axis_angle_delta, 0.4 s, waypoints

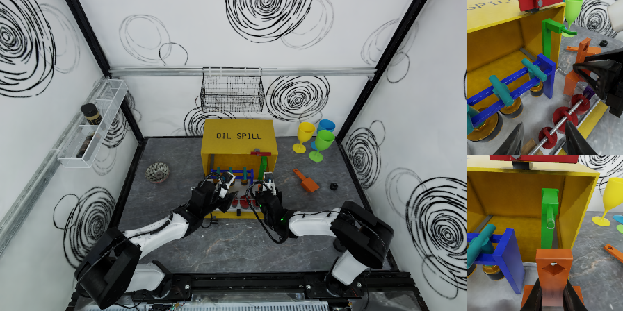R 354 -88 132, 95 -3 -31, -1 -100 7, 22. L 310 58 164, 67 -61 -42, -67 -74 -1, 43. Camera -119 63 901, 64 -2 -77, -1 -100 1

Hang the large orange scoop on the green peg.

right position: 0.0 0.4 1.0; rotation: 0.80 -0.59 -0.11 4.7; gripper: 1.0
left position: 0.1 0.1 0.0; rotation: -0.80 -0.17 -0.57 0.4; gripper: 4.3
